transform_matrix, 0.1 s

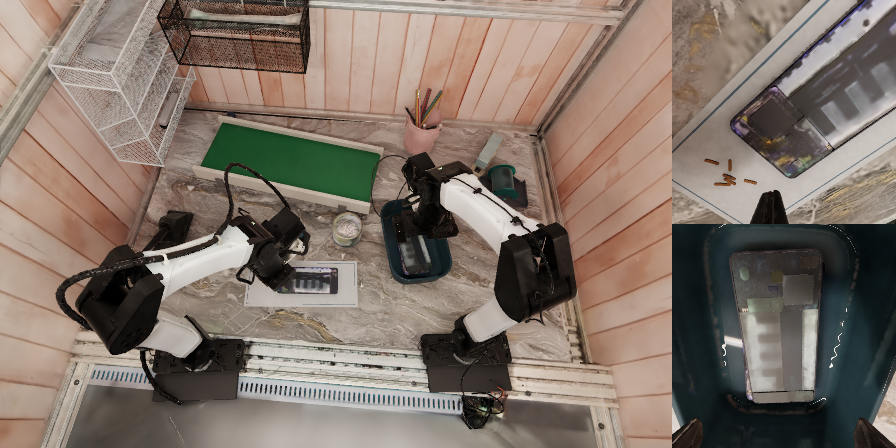R 248 -216 98, -1 -1 -100, 11 -99 1, 92. L 171 135 53, 3 -3 -100, -70 -71 0, 1. Camera -151 0 942, 46 -2 -89, -3 -100 0
right matrix: 0.994 0.111 -0.014 0.248 0.111 -0.994 -0.007 -0.216 -0.014 0.005 -1.000 0.098; gripper: 0.092
left matrix: 0.711 -0.702 0.031 0.171 -0.702 -0.712 -0.030 0.135 0.043 0.000 -0.999 0.053; gripper: 0.001

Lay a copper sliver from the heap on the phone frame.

right matrix: 0.994 0.110 -0.014 0.248 0.110 -0.994 -0.007 -0.216 -0.014 0.005 -1.000 0.098; gripper: 0.093
left matrix: 0.740 -0.672 0.011 0.162 -0.672 -0.740 0.000 0.102 0.009 -0.007 -1.000 0.065
